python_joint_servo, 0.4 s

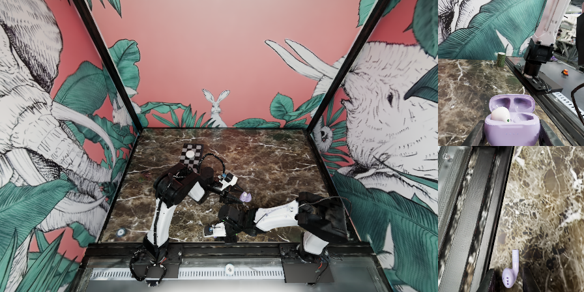R joints 71 99 40 3 -17 -24, 68 63 14, -11 59 -80, 98 18 0, 25. L joints -35 123 42 76 76 -6, 209 -49 113, -38 -92 -1, -91 38 18, 49. Camera -121 62 880, 63 -1 -77, -1 -100 1
right.servo_j([1.244, 1.732, 0.700, 0.048, -0.305, -0.412])
right.gripper.move(0.025)
left.servo_j([-0.613, 2.138, 0.741, 1.332, 1.334, -0.111])
left.gripper.move(0.049)

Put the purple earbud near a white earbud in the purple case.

right.servo_j([1.238, 1.717, 0.702, 0.026, -0.309, -0.417])
right.gripper.move(0.009)
left.gripper.move(0.007)
